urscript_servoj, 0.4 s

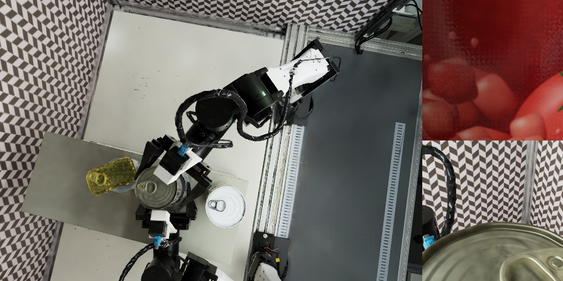R joints 43 100 130 -33 -19 -2, 320 63 537, 47 88 -7, 88 -47 0, 89. L joints -15 81 75 6 68 0, 323 67 411, 15 -99 0, -99 -15 2, 84. Camera 232 4 1038, 3 -9 -100, -98 -18 -1
servoj([0.7516, 1.7451, 2.2666, -0.5836, -0.3255, -0.0265]) # right
rq_move(17) # right
servoj([-0.2546, 1.4079, 1.3005, 0.1093, 1.1785, -0.0068]) # left
rq_move(30) # left

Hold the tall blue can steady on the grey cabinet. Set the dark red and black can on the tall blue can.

servoj([0.7483, 1.7445, 2.2628, -0.6052, -0.3216, -0.0305]) # right
rq_move(16) # right
rq_move(140) # left
